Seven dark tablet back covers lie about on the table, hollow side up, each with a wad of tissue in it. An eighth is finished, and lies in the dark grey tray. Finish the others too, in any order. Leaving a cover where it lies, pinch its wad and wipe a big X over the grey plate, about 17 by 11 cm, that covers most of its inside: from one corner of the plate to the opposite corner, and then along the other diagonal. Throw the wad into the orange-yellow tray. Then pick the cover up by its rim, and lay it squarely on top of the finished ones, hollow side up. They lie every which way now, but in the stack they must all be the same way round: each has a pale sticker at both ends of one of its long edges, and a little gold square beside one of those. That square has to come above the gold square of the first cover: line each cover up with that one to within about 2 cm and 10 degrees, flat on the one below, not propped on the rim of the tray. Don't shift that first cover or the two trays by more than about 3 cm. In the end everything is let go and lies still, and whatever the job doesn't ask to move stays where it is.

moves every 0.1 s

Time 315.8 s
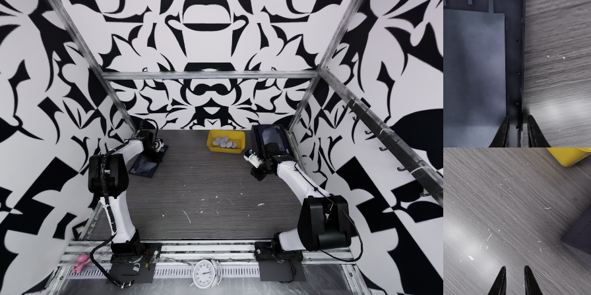C552 R542678345471589535572496569021 L404699376505598521599499483021

L500502501
L500502501
L499502501
L500502501
L500502501
L500502501
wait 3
L500503501
L500504501
L500504501501500500478
L500504501501500500478
L501504499500500500492
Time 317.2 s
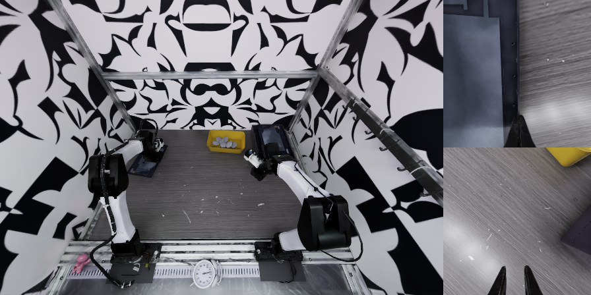C552 R542678345471589535572496569021 L404699377506597523598498482002

L500504498
L500504498
L500504498
L500480498
L500456498
L501433496499501501498
L503414494
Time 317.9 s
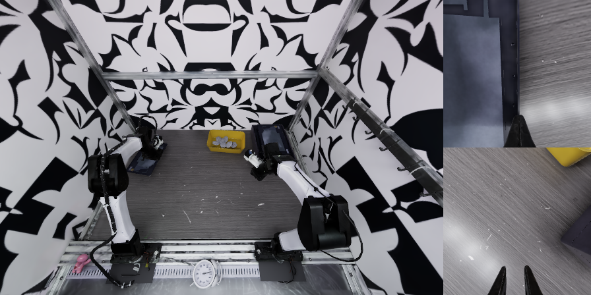C552 R542678345471589535572496569021 L404695378506598521598498482002

L503429491
L513447475499508501498
L523461461499515501498
L526464461500516501498
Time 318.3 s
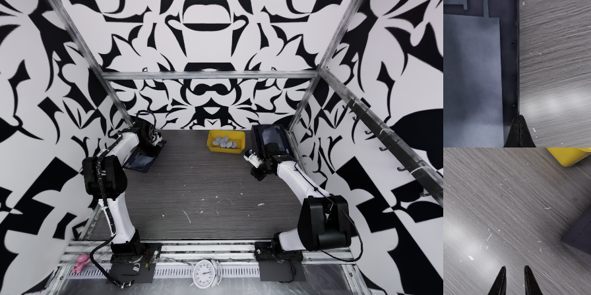C552 R542678345471589535572496569021 L406685374507598518597498476002

L532462463502519500498
L535462467505521500498
L529466471505519500498
L531468470505520500498
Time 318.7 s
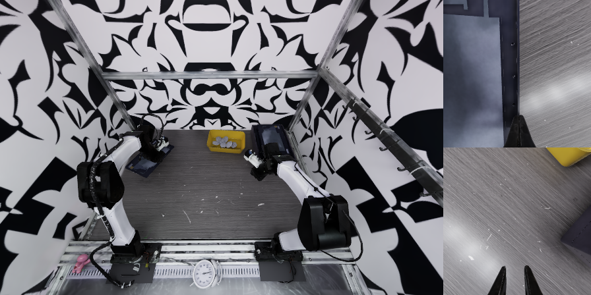C552 R542678345471589535572496569021 L415682364510598515591497458002

L533468472505521499498
L529470475505518499498
L532469474505520499498
L533470472505521499498
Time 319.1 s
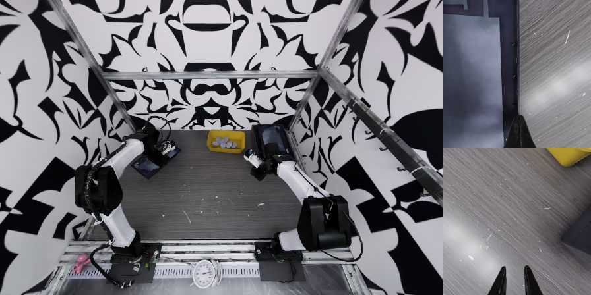C552 R542678345471589535572496569021 L423680359513598514582497443002

L528471474504518499498
L532471473504520499498
L534471473504521499498
L527474475503517499498
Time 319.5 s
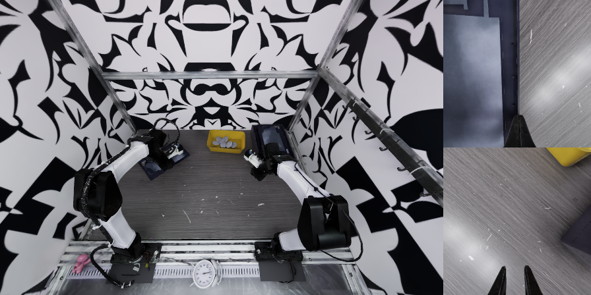C552 R542678345471589535572496569021 L434679352516598511567497426002

L532473473503519498498
L533473472503521498498
L526474476503517499498
L531474474502519498498
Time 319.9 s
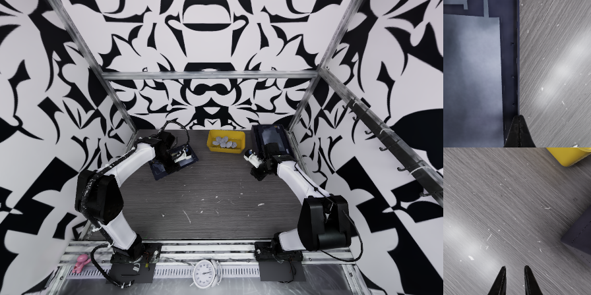C552 R542678345471589535572496569021 L442678348518598509554497416002

L534473474502521498498
L526473478502517498498
L533473479503520498498
L536473482503521497498
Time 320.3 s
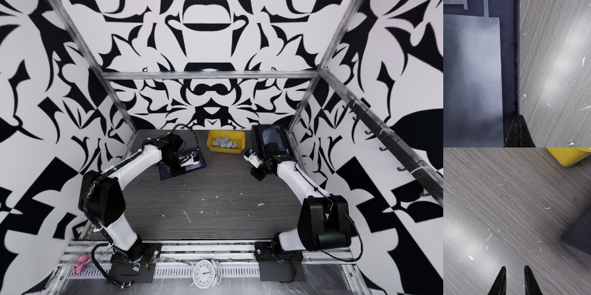C552 R542678345471589535572496569021 L451678342520598504537496407002

L528474486503517498498
L526491486501515498498
L521508486500513499498
L522519487500513499498
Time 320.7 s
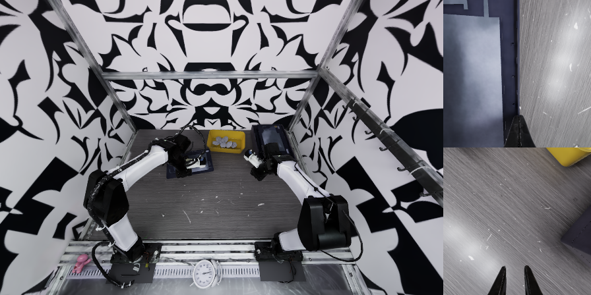C552 R542678345471589535572496569021 L460679339521598502520498402002

L518515489500511499498
L518510492501510498498
L516504495502508497498
L514504495502507497498
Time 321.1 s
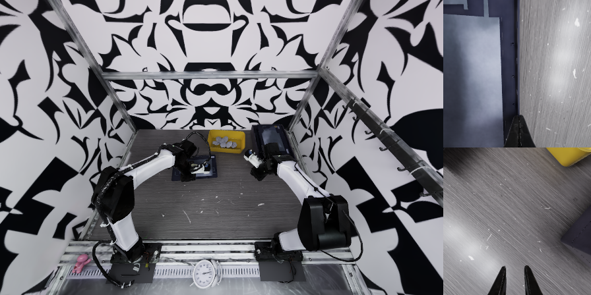C552 R542678345471589535572496569021 L464686338521598500512497401002

L513504493501507497498
L512502493500506497498
L511498494500505498498
L510496494501504498498
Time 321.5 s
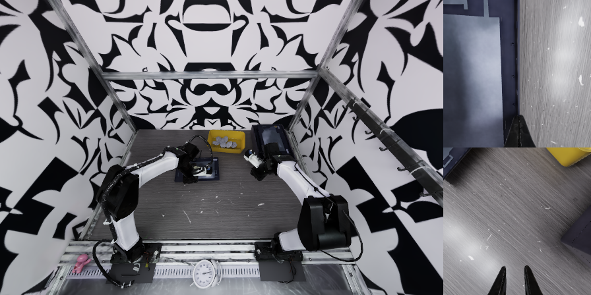C552 R542678345471589535572496569021 L466691338521598499507498400002

L510496493500504498498
L509496493500504498498
L508496493500504498498
L507494492500503498498
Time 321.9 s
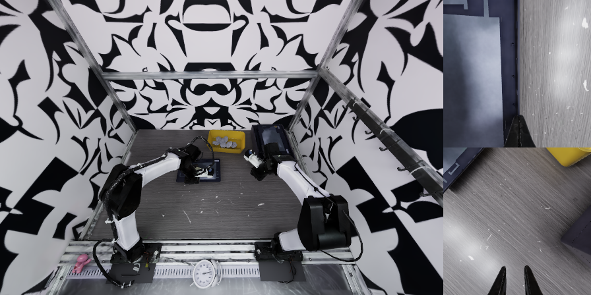C552 R542678345471589535572496569021 L468694338521598499504498400002

L506491492500503498498
L505489493
L505488493
L504488493
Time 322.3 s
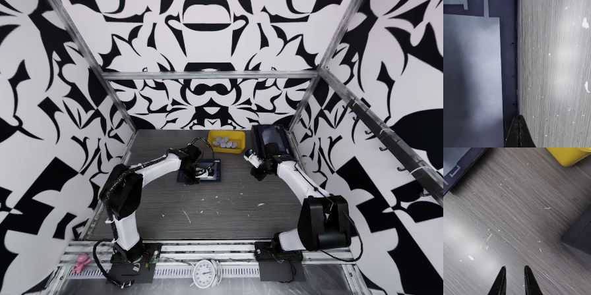C552 R542678345471589535572496569021 L468694338522598499503499400002

L504489492
L503489493
L502489494
L500489497
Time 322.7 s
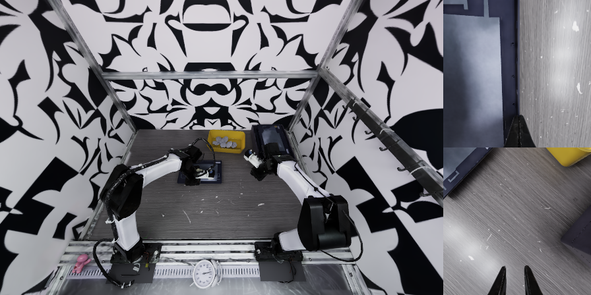C552 R542678345471589535572496569021 L469694336522598497501497400002

L500489500
L501491501
L501494502
L501497502
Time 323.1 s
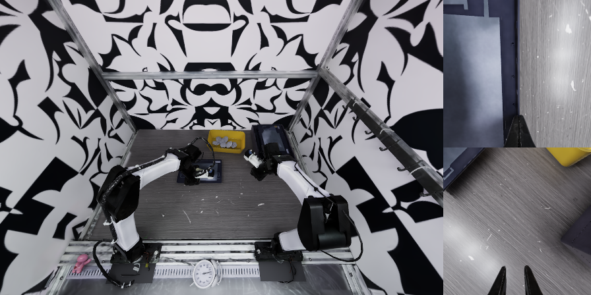C552 R542678345471589535572496569021 L469691335523597498501498400002

L501500502
hold
hold
L501500502
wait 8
L500508500
L500514501
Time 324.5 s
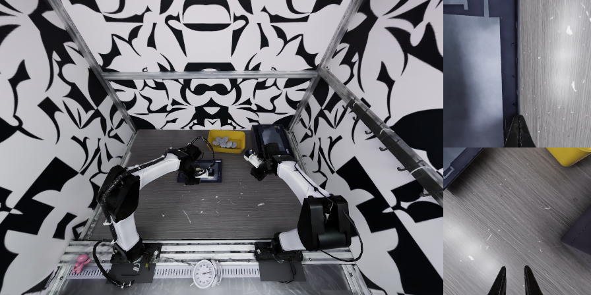C552 R542678345471589535572496569021 L470691336524597499501499400002

L500519500
L498524497
L496526495497500502498
L496527494496499502498
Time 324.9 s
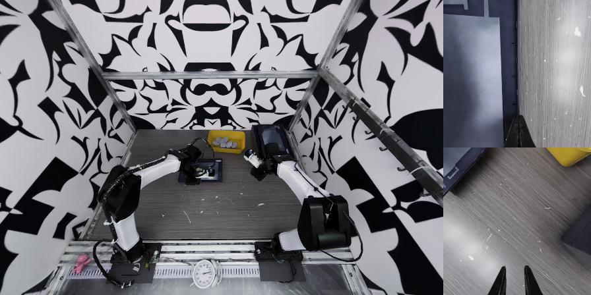C552 R542678345471589535572496569021 L470693337525597501501501400002

L497524495497500502498
L496522494497500502498
L496518495497500502519
L496517494497499502519
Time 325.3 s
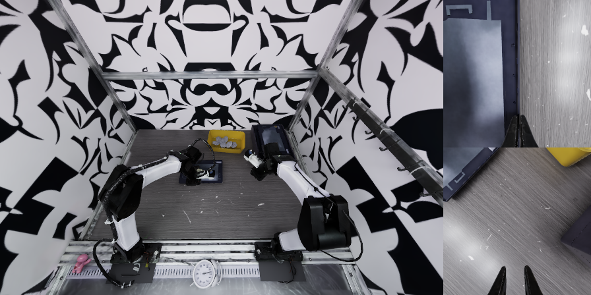C552 R542678345471589535572496569021 L470695338525597502501502400012

L496516493496500502515
L494517492495500503500
L493517490495500503500
L493517490495499503500
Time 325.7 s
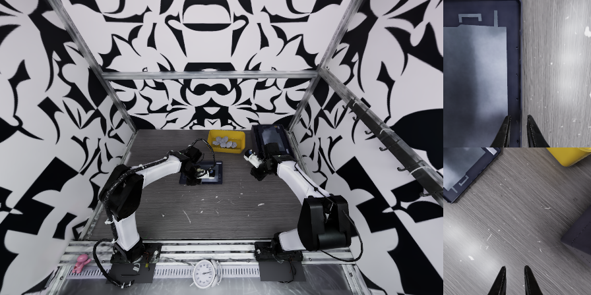C552 R542678345471589535572496569021 L471696338525597502501502400020

L491501491495499503500
L490481494496500502500
L490462497
L493462500
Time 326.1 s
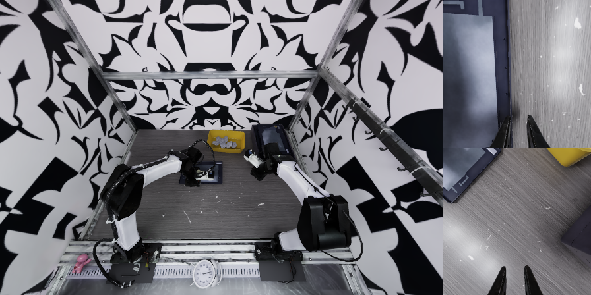C552 R542678345471589535572496569021 L469695336522597497501497400020

R485503498499495499500 L485458498501497499500
R471506496499489499500 L477458494501494499500
R460508495499485499500 L472456492501492498500
R458507496500484499500 L465465489501488498512
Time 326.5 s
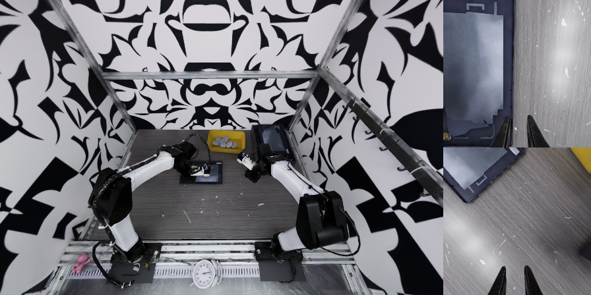C552 R533681343467590529564498577021 L464684336524597500506499400022

R458505500502484499500 L458477484500485497512
R458503502503484500500 L454488481499483498507
R457503503503484500500 L455490483500482497512
R457504502503484500500 L458489487502481496512
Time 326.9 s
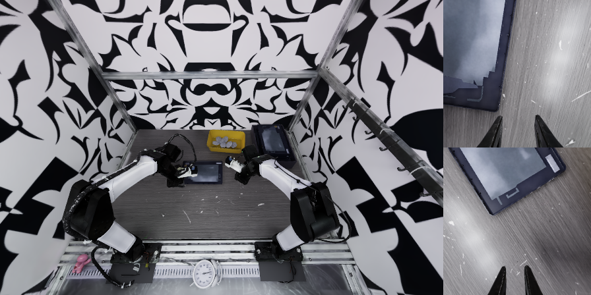C552 R519684341464591522549499587021 L449682330524597502522497403039

R457503502503484500500 L460489489503482496507
R456504501503484500500 L460489490503482496512
R456504501503483501500 L460489490503482496512
R456504501503483501500 L460491489503482496506
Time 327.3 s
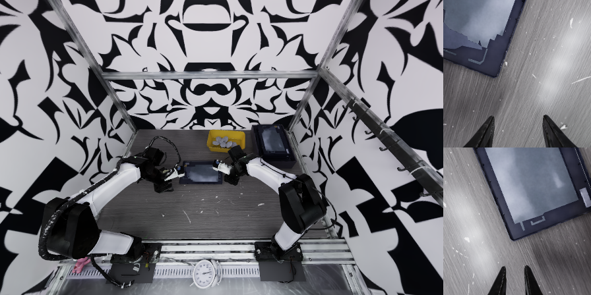C552 R505686339461591515533498594021 L436680326526596509541497409054

R456505500502483501500 L460491488503482496500
R455505499502483501500 L460492487503483497500
R457504498501484501500 L463492488503484497500
R469503498501488501500 L475494490502490498500
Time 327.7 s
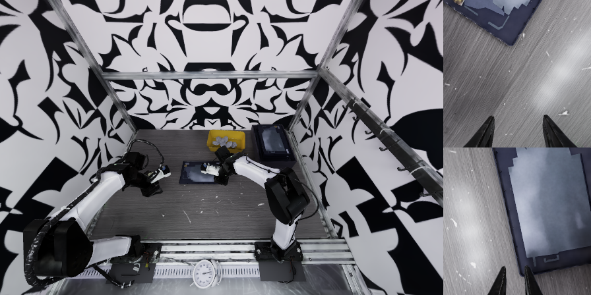C552 R492688339459591511517496598021 L423679323526595517558499418054

R475502497500489501500 L480495490501492498500
R480503496499490500500 L482496490501494498500
R479503496499491500500 L481496489501493498500
R481504495499491500500 L484495490502494498500
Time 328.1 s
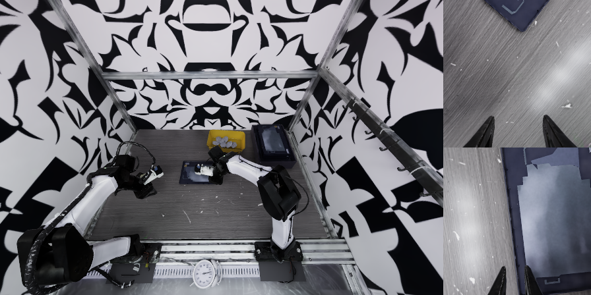C552 R485689339459591508509495599021 L416678321525595519565498424054

R485503494498492500500 L488495492502496498500
R488503495498494500500 L490496493501497499500
R489502496498494500500 L492496493501498499500
R489502495498494500500 L492496493501498499500
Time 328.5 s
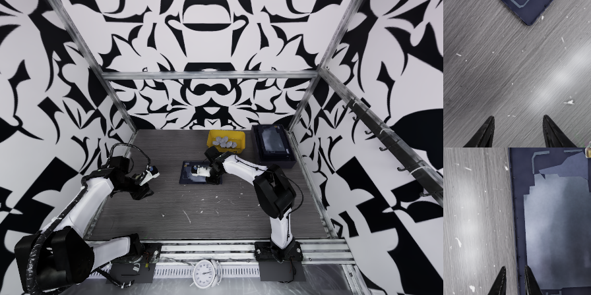C552 R481690339459591506504495600021 L413678320525594521568498427054

R488502495498494500500 L492496492501498499500
R489503494498495501500 L493496493501498499500
R493502495498496501500 L496497494
R496502496498497500500 L499497495
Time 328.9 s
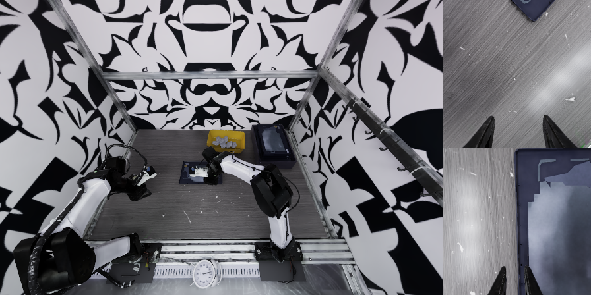C552 R479690338458591504501495600021 L411678320525594522570498429054

R497501497 L500497495
R497501497 L500497495
R498501497 L500497495
R498502497 L500497496
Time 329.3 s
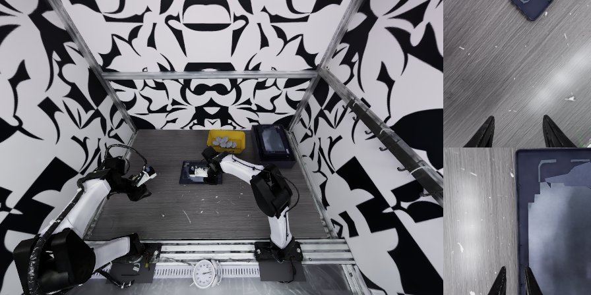C552 R479690338459591504500496600021 L411678319525594522570498429054

R498501497 L500497497
R498501497 L500498498
R499500498
hold
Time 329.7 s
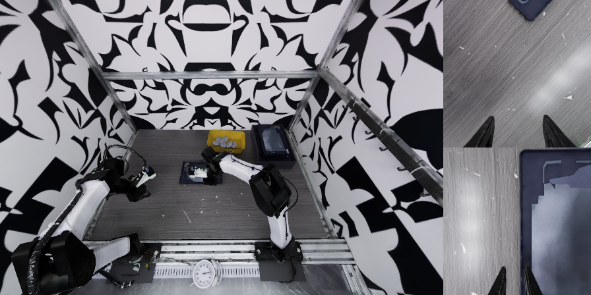C552 R478691338459591502499497600021 L411677318526594522570498429054

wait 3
R500508502
R500514503
R500518504
R501519505
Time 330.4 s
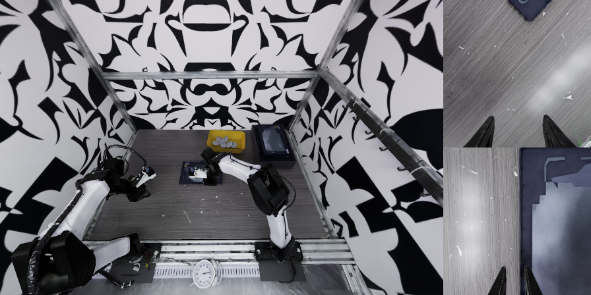C552 R478693338459591501498498600021 L411677318526594522570498429054

R502517504
R503517503
R503516502
R504516502
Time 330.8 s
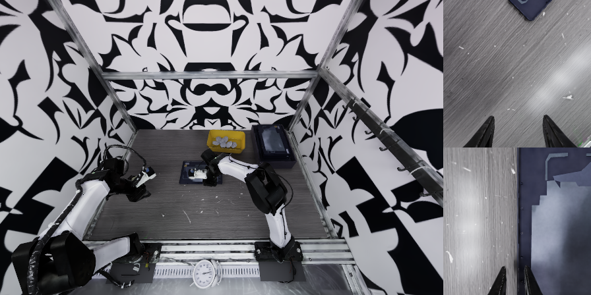C552 R477697339458591502498497600021 L411677318526594522570498429054

R504516502
R504514502500500500500
R504512501
R505509500
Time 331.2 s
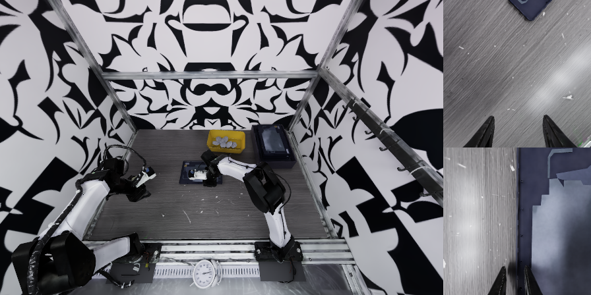C552 R477699339458591502497497600021 L411677318526594522570498429054

R505507500
R505507499
R505507499
R505506500
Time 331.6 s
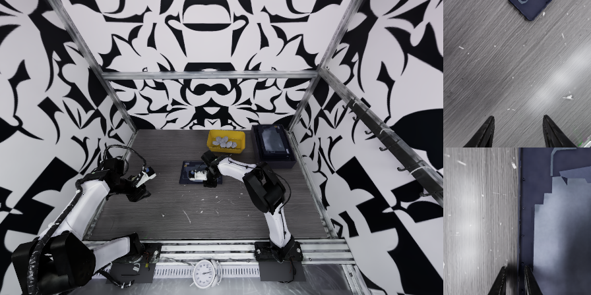C552 R477700339458591501497497600021 L411677318526594522570498429054

R504504501
R504504501
R503504501
R503504501
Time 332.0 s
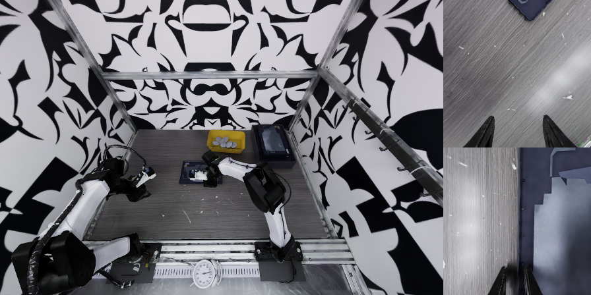C552 R477700339457590501497498600021 L411677318526594522570498429054

R504504501
R504504501
R503504500
R503504501
R504504501
R504504501
R503503501501501498479
R503503501501501498479
R504504498499500498492
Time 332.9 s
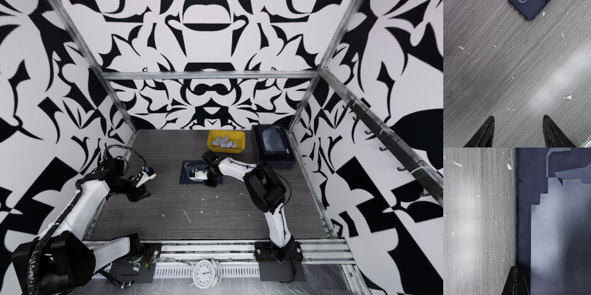C552 R477700340456590502497496600002 L411677318526594522570498429054

R504503497
R504503497
R503503496
R503480496
R503456497
R505433500499501498499
R506415502500503500499
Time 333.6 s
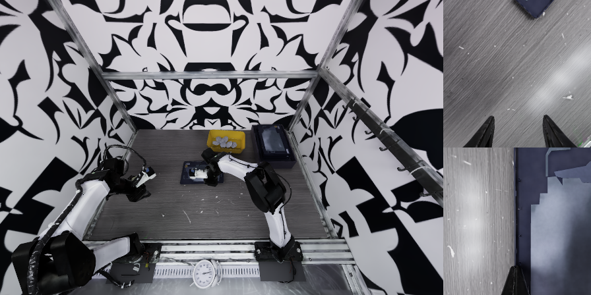C552 R479695338462592498497501600002 L411677318526594522570498429054

R502425504503502503499
R499440505505502505499
R498458505505502506499
R497469506505502505499
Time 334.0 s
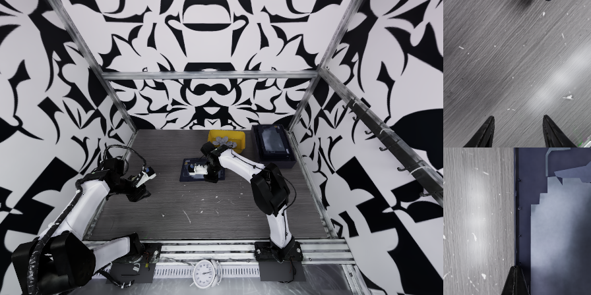C552 R480685337463593497497503600002 L411677318526594522570498429054

R494470509506502506499
R493469511507502507499
R492470511507501507499
R493474510506501506499
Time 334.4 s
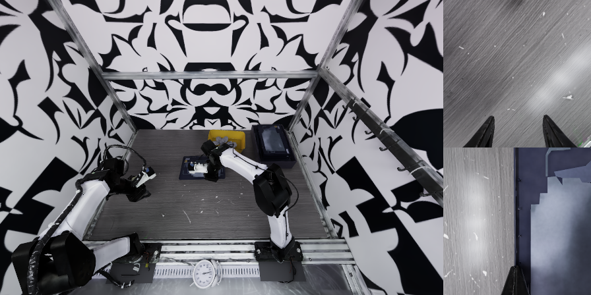C552 R480680339461592500499499600002 L411677318526594522570498429054

R494484507504500505499
R497496502
R498504500
R498505500
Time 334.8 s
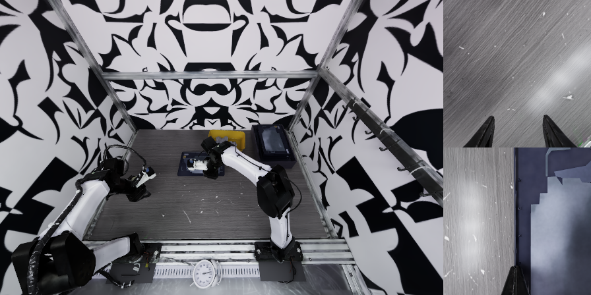C552 R479676340459591503499496600002 L411677318526594523570498429054

R498505499
R499505499
R499505499
R500505498
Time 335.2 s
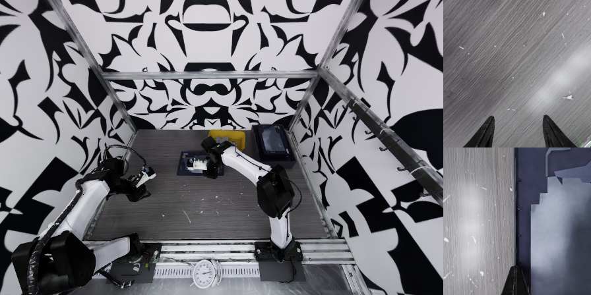C552 R478676340457590503499496600002 L411677318526594523570498429054

R501506498
R501506498
R501505499
R501504499
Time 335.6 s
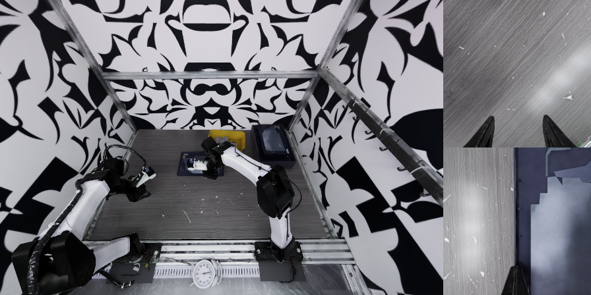C552 R479677340457590503499496600002 L411677318526594523570498429054

R501503499
R501503500
R500502500
R500502500
R500502500
hold
R500502500
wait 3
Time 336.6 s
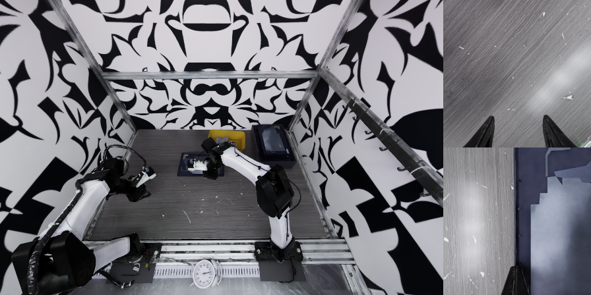C552 R479677340458591502499497600002 L411677318526594523570498429054

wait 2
R511492508500506500499
R522485516500512500499
R528481519500515500499
R533477522501518500499
R534472522502520500499
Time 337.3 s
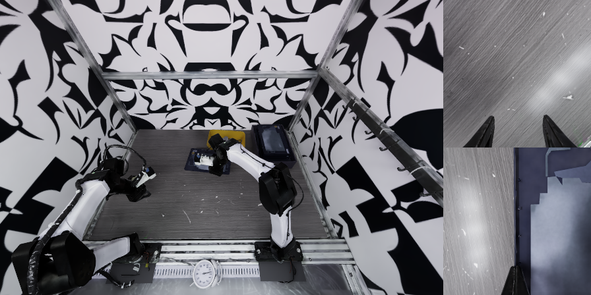C552 R487678346460591505514501599002 L411677318526594523570498429054

R530469519504518500499
R533467521505519500499
R534466523505520500499
R532469521505518500499
